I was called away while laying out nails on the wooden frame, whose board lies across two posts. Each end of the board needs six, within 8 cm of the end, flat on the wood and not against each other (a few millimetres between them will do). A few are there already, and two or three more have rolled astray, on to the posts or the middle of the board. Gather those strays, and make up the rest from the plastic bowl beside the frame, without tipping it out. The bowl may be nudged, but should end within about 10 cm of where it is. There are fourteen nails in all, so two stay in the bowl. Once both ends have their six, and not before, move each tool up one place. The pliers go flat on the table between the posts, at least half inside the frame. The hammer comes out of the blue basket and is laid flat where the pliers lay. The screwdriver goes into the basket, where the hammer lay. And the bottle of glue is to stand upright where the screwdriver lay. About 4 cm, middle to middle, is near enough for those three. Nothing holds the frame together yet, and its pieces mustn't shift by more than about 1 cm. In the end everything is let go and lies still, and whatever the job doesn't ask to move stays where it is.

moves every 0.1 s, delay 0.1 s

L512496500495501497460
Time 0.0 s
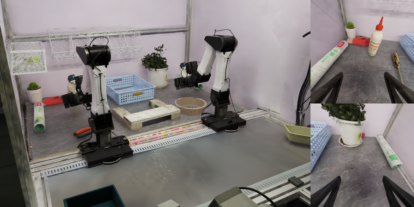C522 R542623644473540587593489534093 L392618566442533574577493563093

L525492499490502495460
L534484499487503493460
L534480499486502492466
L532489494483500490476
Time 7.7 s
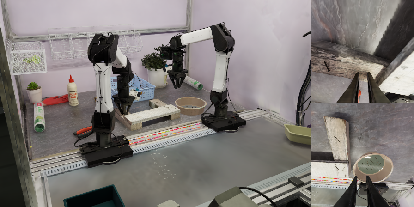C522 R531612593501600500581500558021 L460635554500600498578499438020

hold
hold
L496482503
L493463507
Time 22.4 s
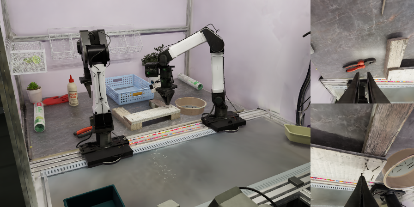C522 R517626564507600498572497569000 L422610551500600499590501543020

R501496485503518506500
R500494487502515506500
R496495493502512506500
R495497498502509506500
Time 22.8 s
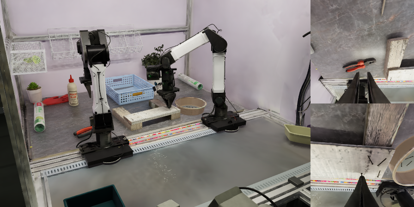C522 R518628559506600498581496559000 L422610551500600499590501543020

R495498499502507506500
R495499499502505506500
R494499499502504506500
R494499500502504505500
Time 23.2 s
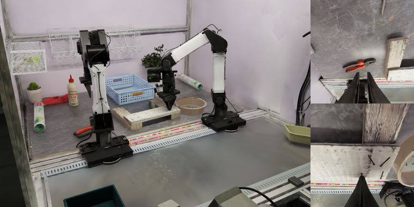C522 R519631557506600498583496555000 L422610551500600499590501543020

R494497500502504505500
R494496501502503505500
R495496501502502505500
R495496501501502505500
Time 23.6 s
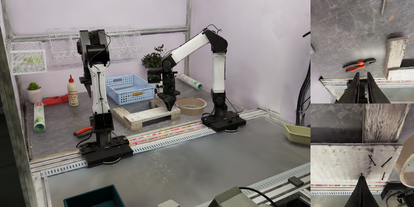C522 R519632557505600499584496554000 L422610551500600499590501543020

R495496501501502504500
R495496501501502504500
R495496501501502504500
R495496501501502504500
R495496501501502504500
R495496501501502504514
R495496501501502504510
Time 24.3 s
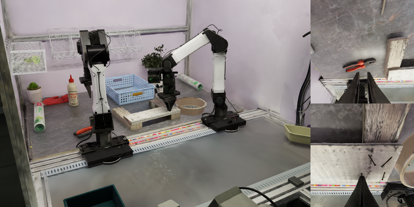C522 R519632557505600499584496554002 L422610551500600499590501543020

R495496501501502504507
R492496500500502505500
R493496500500502505500
R493496500500501505500
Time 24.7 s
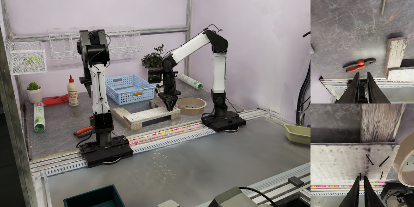C522 R520631557505600500585496553011 L422610551500600499590501543020

R501478505501502503500
R511460509501503502500
R524458515501505500500
R533464520501506498500
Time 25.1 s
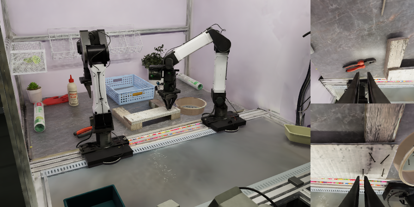C522 R518626558498600499586502552011 L422610551500600499590501543020

R543479523501506495506
R547490523500504493506
R550500522500503492500
R549504521500502493500
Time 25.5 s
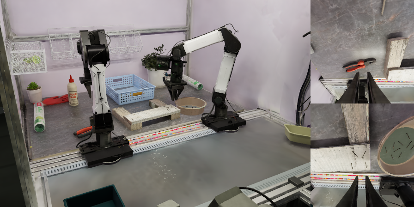C522 R528619566495600500591504542016 L422610551500600499590501543020

R546507519500501494500
R544507519500500495500
R543507519500500495500
R542507519500500496500
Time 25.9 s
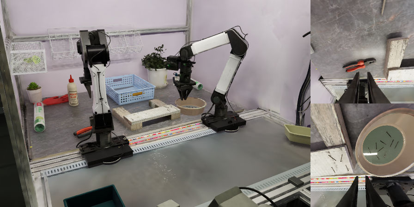C522 R541622573497600500593503535016 L422610551500600499590501543020

R541510519499500496500
R539512518499499496500
R532520514499498497500
R524526510500498497500
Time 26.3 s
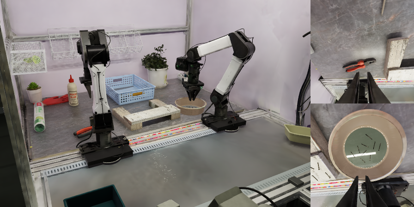C522 R551626579499600499596502529016 L422610551500600499590501543020

R514520505500496498500
R506519504501497499500
R502518505501499499500
R503521502
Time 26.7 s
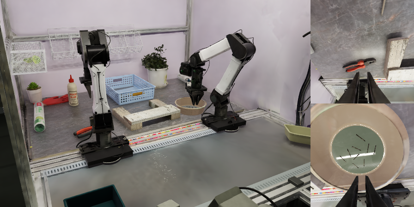C522 R555634580499600499596501530016 L422610551500600499590501543020

R503517502
R503513503500501499500
R503511503
R504511502
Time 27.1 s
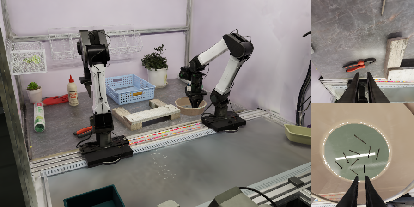C522 R555639580499600500596501529016 L422610551500600499590501543020

R504510500
R504509500
R504509500
R505509499
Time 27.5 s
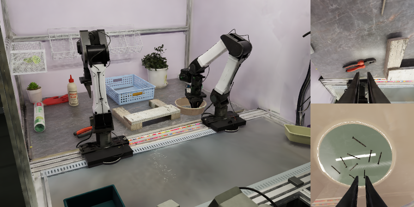C522 R555642581498600500596502529016 L422610551500600499590501543020

R505506499
R505503499
R506503498498500497500
R506503498498500497500
R506503498498500497500
R506502498498500497500
R506502498498500497500
R506502498498500497500
R506502498498500497484
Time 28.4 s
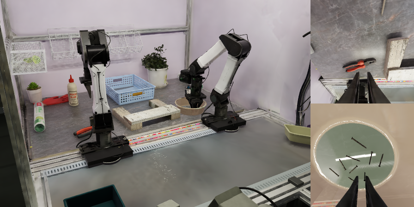C522 R555643581498600500596502529016 L422610551500600499590501543020

R506502498498500497484
R505502497
R504501497
R504501497
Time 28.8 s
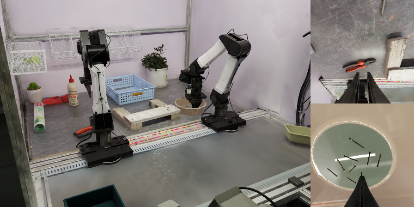C522 R555643581499600501596500529000 L422610551500600499590501543020

R504501497
R504479497
R504456498498498498500
R494438494499497499500
R486432488500496499500
R480445473497496496500
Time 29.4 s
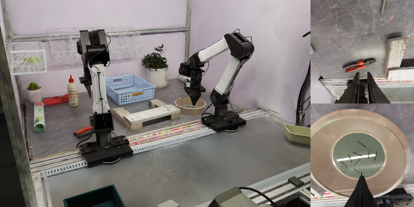C522 R552631582496600503595503530000 L422610551500600499590501543020

R476457465495498494500
R477471467495500493500
R478479473497502494500
R478488476498503496500
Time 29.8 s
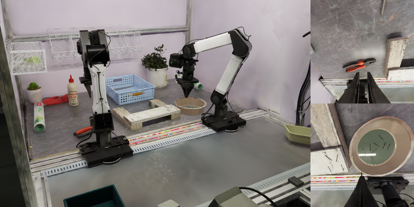C522 R541619573497600500592502539000 L422610551500600499590501543020

R476492478499503497500
R472495479500502498500
R469497481
R467498481501501500500
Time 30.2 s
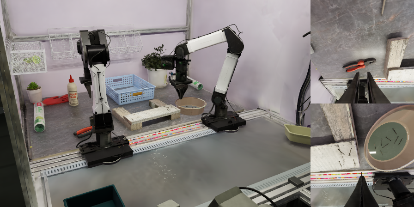C522 R531619564502600499591499541000 L422610551500600499590501543020

R465498482
R464498482501500502500
R463498482
R463498481501499502500
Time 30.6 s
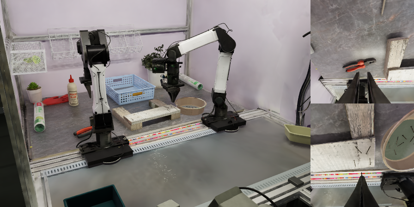C522 R520620558502600499590499543000 L422610551500600499590501543020

R463498481
R464499481501499501500
R465499481501499501500
R465499481501498500500
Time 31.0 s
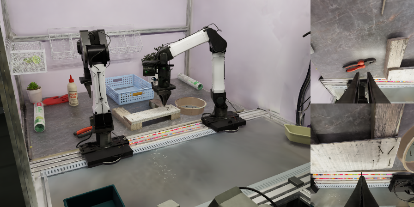C522 R510622552501600499589499546000 L422610551500600499590501543020

R465499480
R466499480501498500500
R468500480501498499500
R470500480501498499500
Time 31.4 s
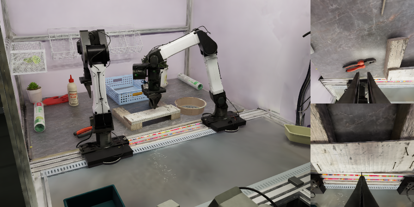C522 R498623545500600499587500549000 L422610551500600499590501543020

R471501481501498498500
R483499488
R487501490501499497500
R491501491501499497500
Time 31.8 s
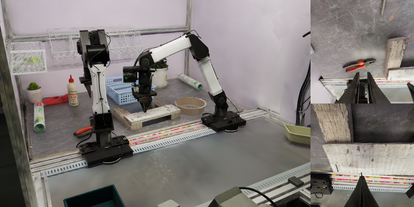C522 R488625539499600499586502551000 L422610551500600499590501543020

R489502490501498497500
R491502491501498497500
R496504494501499497500
R500505497501500497500
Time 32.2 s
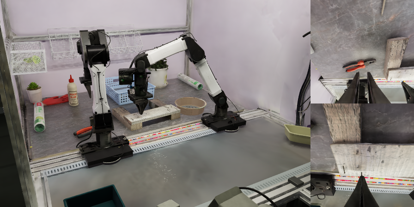C522 R483627536499600499585502552000 L422610551500600499590501543020

R501506498
R500507498
R499509498
R499509497
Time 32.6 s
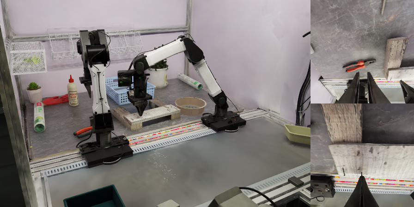C522 R483629536500600499585501552000 L422610551500600499590501543020

R500508498
R501506498
R503504499
R504504499501500497500
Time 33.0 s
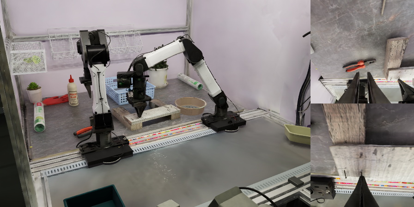C522 R482630535499600499585502552000 L422610551500600499590501543020

R504504499501500497500
R504504499502500497500
R504503500
R503500501
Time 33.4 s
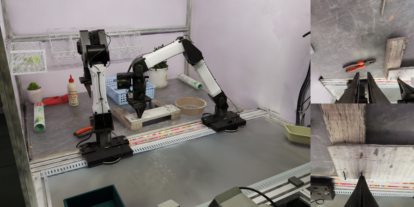C522 R482631535500600499585500552000 L422610551500600499590501543020

R502498502
R502498502
R501498502
R499498502
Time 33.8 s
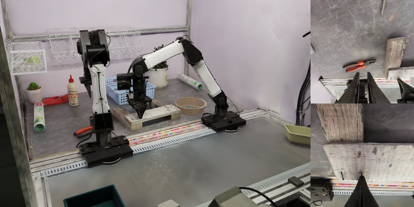C522 R483631535502600500585499552000 L422610551500600499590501543020

R498498501
R497498500
R498499500
hold
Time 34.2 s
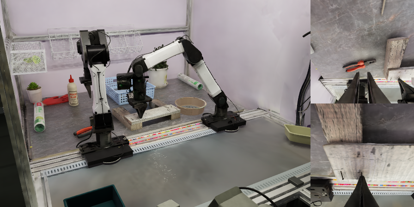C522 R483631535502600500585498552000 L422610551500600499590501543020

hold
hold
R500501500499499501514
R500500500499499501510
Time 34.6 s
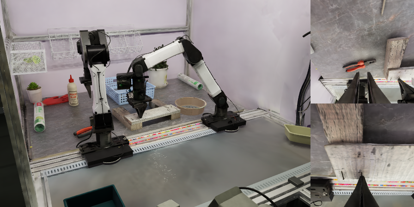C522 R483631535502600500585498552002 L422610551500600499590501543020

R500501500499499500507
hold
hold
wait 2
R508482503500498500500
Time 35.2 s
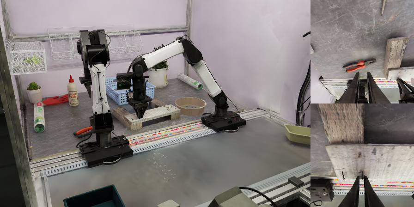C522 R482631535501600500585499552011 L422610551500600499590501543020

R515463507500496500500
R526457513500494500500
R532455518499494501500
R537463523499494501509
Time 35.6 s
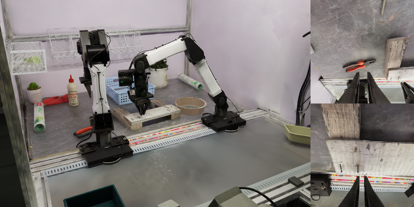C522 R487623537501600500582499557011 L422610551500600499590501543020

R539473525500494500509
R540484523500493499505
R539488522500492500500
R538493522500492501500
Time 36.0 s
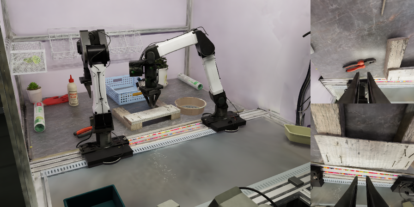C522 R498618544503600500580498560020 L422610551500600499590501543020

R535496523500492502500
R532498522500492503500
R530499522500492504500
R530500522500492504500
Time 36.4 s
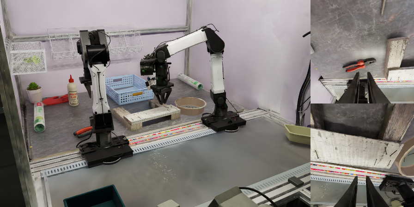C522 R512619551505600500575497566020 L422610551500600499590501543020

R530500522500492504500
R530501522500491504500
R530501522500491504500
R531502522500491504500
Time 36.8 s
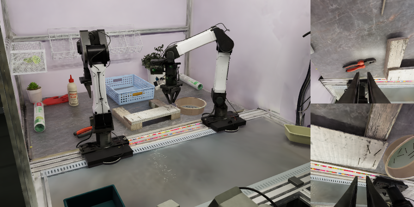C522 R525621559504600499571498571020 L422610551500600499590501543020

R530502522500491503500
R531502521501490503500
R531503521501490503500
R532503521501490503500
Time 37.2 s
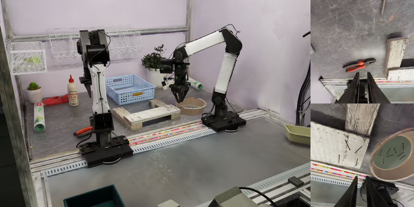C522 R536623566503600499567499575020 L422610551500600499590501543020

R532503522501489502500
R532505522501489502500
R533507521501488502500
R528516517501488502500
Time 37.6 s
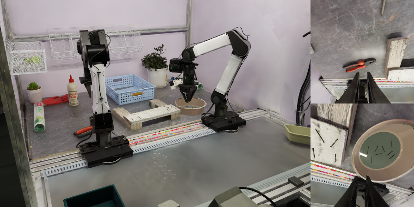C522 R546625573502600498563500577020 L422610551500600499590501543020

R520523514501487502500
R509518509501489502500
R500519507502491503500
R495519506502492503500
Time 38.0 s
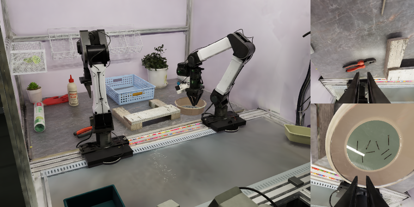C522 R554631576503600497557501582020 L422610551500600499590501543020

R496522504502494502500
R496517504502496502500
R495513505502498503500
R495511505502499503500
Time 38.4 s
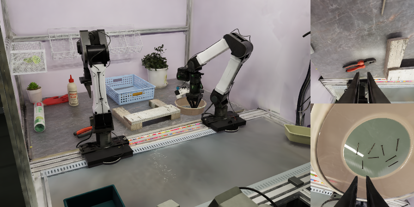C522 R554638576503600497551501586020 L422610551500600499590501543020

R496510504502499503500
R497509504
R497508504
R497509503
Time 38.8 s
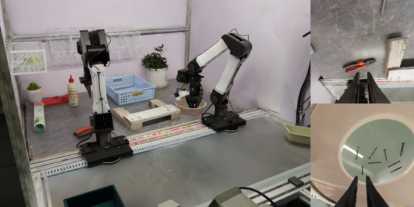C522 R554641576502600498550501587020 L422610551500600499590501543020

R497509503
R497506503
R497503503
R499502502
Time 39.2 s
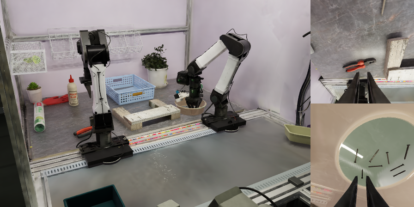C522 R554643576502600499550500587020 L422610551500600499590501543020

R499502502
R499502502
R499502502
R499502502
R498502502
R499502502
R499502502500500501481
R499502502500500501481
R499502501500500500495
R500502500
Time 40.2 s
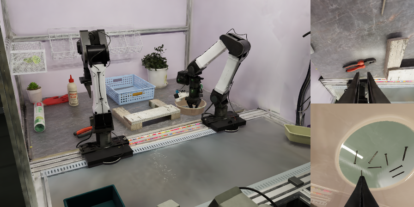C522 R553643577501600499550500587000 L422610551500600499590501543020

R501502499
R500502499
R501479499500503500500
R500457499500505500500
R491439495500506500500
R483432490500508500500
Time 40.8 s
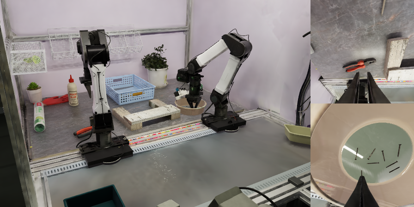C522 R552637578500600500551500586000 L422610551500600499590501543020

R477444476498508498500
R475456468496511496500
R475470468496513495500
R476478474497515496500
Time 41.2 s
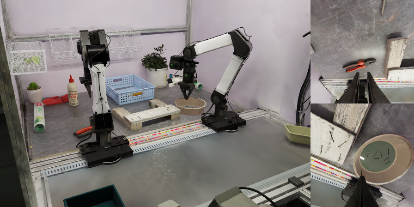C522 R541621572497600501552500586000 L422610551500600499590501543020

R475486477499515497500
R472490478499515499500
R469495478500514500500
R467496479500514501500
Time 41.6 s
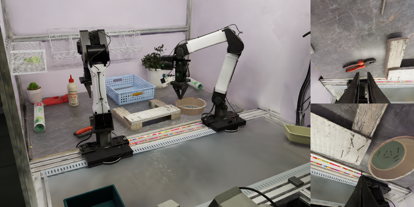C522 R531618564503600499560499580000 L422610551500600499590501543020

R464497480500513502500
R461497480500513503500
R461497480500513503500
R461497479500512504500
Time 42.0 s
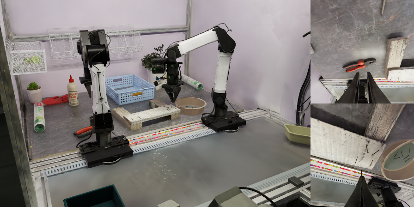C522 R522620558504600500565498576000 L422610551500600499590501543020

R461497478500512504500
R461497478500512503500
R461497478500512503500
R462498478500511502500
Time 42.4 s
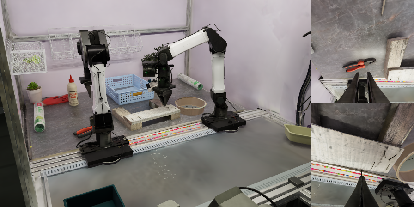C522 R511622551503600500571498570000 L422610551500600499590501543020

R463498478499511502500
R464498477499511502500
R465498477499511502500
R466498477500511501500
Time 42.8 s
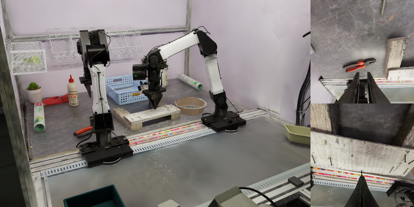C522 R499624545502600500576499565000 L422610551500600499590501543020

R467498477500510500500
R470499478500510499500
R482498484500508499500
R487499486500508498500
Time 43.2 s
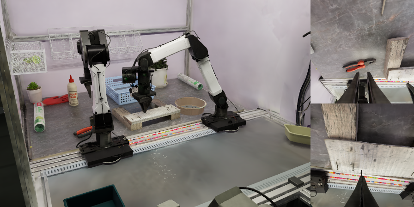C522 R486626537499600500581501559000 L422610551500600499590501543020

R489499488500507498500
R486500487500506499500
R490501489500505499500
R495502491500504498500
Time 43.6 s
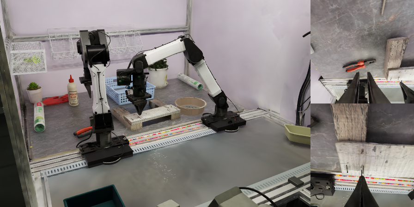C522 R482627534500600500583500555000 L422610551500600499590501543020

R498502494500503498500
R499504495500503499500
R499504495
R498505495
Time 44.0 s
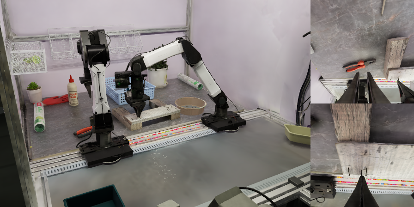C522 R480629534500600500584500554000 L422610551500600499590501543020

R498508494
R499508495
R501505495
R502503496
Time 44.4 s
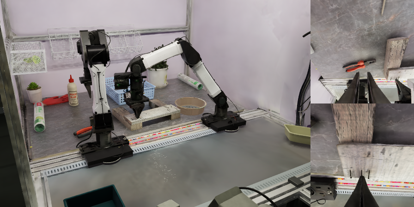C522 R479630533500600500585500553000 L422610551500600499590501543020

R502502496
R503501496
R503501496
R503501497
